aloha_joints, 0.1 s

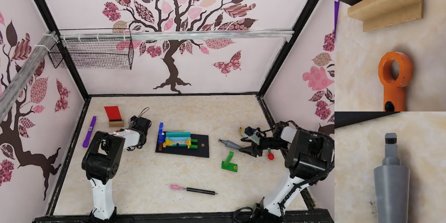R joints -27 110 64 -47 -50 -93, 339 -331 50, 31 69 -65, 91 -41 0, 59. L joints -19 114 64 -20 -49 -2, 412 299 36, 46 65 -60, 7 -71 -70, 49. Camera -126 64 894, 64 -1 -77, -3 -100 0
[-0.337, 1.985, 1.109, -0.343, -0.858, -0.032, 0.55, -0.463, 1.914, 1.123, -0.826, -0.864, -1.621, 0.66]

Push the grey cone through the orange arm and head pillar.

[-0.289, 1.833, 1.036, -0.375, -0.650, -0.074, 0.68, -0.466, 1.900, 1.120, -0.832, -0.875, -1.626, 0.67]
